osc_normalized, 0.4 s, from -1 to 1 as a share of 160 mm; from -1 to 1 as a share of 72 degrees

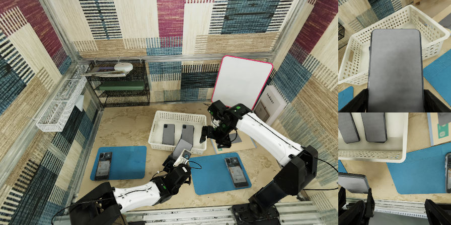R 281 -147 198, 5 25 -97, -30 -92 -25, 91. L 255 13 128, 83 -30 -47, -49 -80 -35, 76. Camera -72 88 879, 65 -7 -76, -14 -99 -2

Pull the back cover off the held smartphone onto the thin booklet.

[0.075, 0.436, 0.009, 0.045, 0.003, -0.070, -0.98, 0.000, 0.000, 0.000, 0.000, 0.000, 0.000, -0.29]
